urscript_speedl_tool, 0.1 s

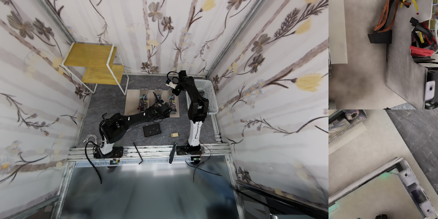R 149 782 501, -31 94 17, 50 0 87, 0. L 91 814 295, 45 84 29, 88 -48 3, 0. Camera 856, 8 92 39, 100 -8 0

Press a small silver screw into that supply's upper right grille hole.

speedl(in_tool([0.000, 0.000, 0.000, 0.00, 0.00, 0.00]), a=5) # right
rq_move(255) # right
speedl(in_tool([0.033, -0.002, 0.027, 0.00, 0.00, 0.00]), a=5) # left
rq_move(255) # left
